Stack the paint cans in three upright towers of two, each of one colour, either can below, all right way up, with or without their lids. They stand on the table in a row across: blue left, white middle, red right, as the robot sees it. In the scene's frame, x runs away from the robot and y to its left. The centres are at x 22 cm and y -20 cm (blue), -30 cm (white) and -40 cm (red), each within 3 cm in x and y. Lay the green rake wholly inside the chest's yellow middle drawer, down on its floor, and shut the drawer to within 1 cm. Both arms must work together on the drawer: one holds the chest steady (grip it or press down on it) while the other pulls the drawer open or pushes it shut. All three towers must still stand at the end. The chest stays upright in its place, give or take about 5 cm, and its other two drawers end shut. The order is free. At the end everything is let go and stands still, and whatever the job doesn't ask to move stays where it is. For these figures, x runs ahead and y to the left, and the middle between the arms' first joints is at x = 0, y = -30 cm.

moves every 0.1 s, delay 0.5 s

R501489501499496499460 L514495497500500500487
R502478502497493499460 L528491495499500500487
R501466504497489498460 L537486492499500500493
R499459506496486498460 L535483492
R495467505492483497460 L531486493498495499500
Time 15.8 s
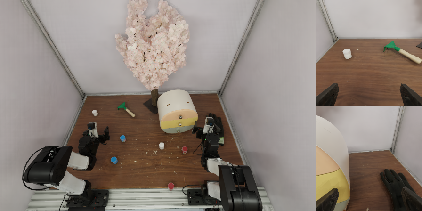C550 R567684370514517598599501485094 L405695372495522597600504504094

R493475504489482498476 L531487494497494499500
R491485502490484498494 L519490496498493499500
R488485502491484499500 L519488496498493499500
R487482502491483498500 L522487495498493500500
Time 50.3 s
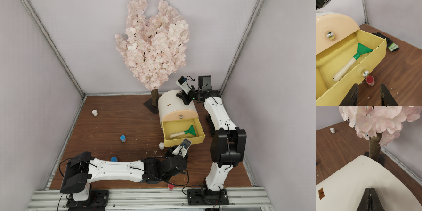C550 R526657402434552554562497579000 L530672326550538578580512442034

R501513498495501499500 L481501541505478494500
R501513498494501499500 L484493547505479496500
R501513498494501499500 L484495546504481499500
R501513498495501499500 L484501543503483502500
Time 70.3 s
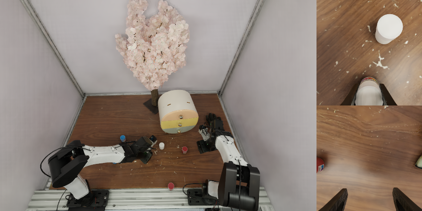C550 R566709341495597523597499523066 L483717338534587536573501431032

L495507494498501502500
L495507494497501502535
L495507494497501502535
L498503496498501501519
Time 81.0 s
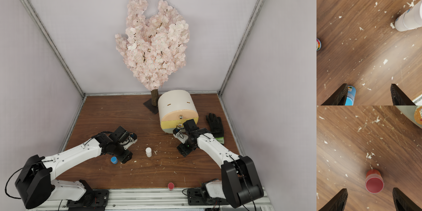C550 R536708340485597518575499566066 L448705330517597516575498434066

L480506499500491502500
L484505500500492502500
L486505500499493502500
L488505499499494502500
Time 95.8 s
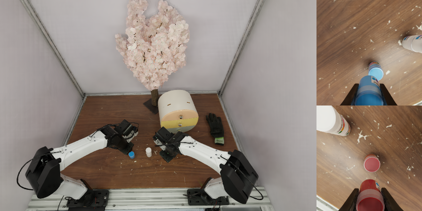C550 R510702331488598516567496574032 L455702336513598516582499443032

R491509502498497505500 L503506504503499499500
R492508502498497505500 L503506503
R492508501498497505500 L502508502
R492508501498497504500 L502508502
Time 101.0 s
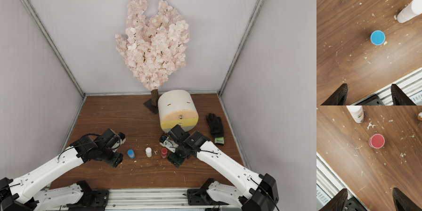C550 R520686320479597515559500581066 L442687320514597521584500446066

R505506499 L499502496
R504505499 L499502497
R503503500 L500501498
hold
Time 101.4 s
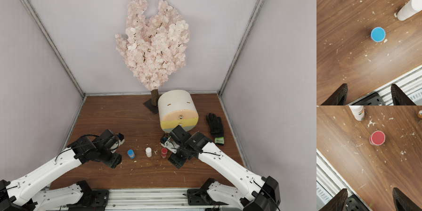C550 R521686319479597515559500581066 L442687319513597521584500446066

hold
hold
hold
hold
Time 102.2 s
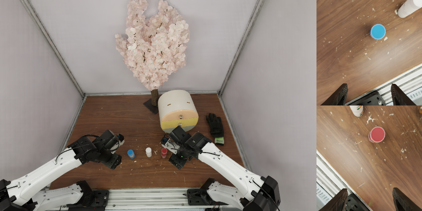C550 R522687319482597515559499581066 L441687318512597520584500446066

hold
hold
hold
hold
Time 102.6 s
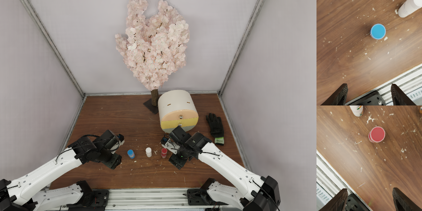C550 R522687319482597515559499581066 L441687318512597519584500446066

hold
hold
hold
hold
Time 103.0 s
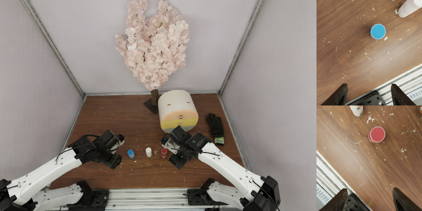C550 R522687319482597515559499581066 L441687318512597519584500446066

done
